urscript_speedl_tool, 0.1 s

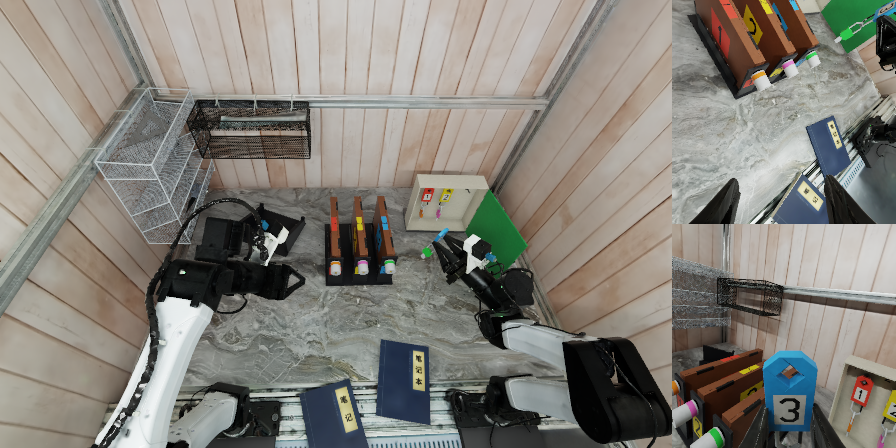R 270 628 447, -61 -17 78, 80 -14 59, 30. L -91 599 326, 61 70 37, 77 -44 -45, 60. Camera 878, 1 78 62, 100 -1 0

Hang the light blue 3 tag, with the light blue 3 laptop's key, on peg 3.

speedl(in_tool([-0.073, 0.101, 0.020, -0.40, -0.17, 0.05]), a=5) # right
rq_move(255) # right
speedl(in_tool([-0.022, -0.069, -0.039, 0.39, 0.26, 0.01]), a=5) # left
rq_move(91) # left
